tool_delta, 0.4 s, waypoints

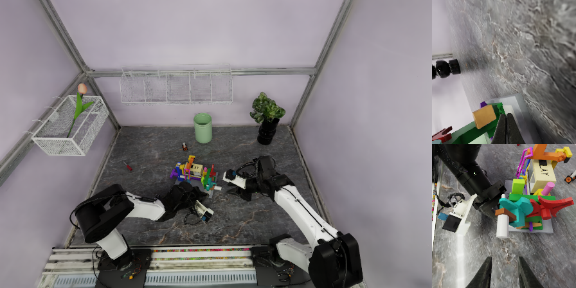R 61 716 345, -76 63 19, 21 -4 98, 32. L -45 840 368, 66 58 47, -47 81 -35, 0. Camera 878, 0 77 63, 100 0 0

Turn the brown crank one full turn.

R512495503501517506501 L495498503501496501500
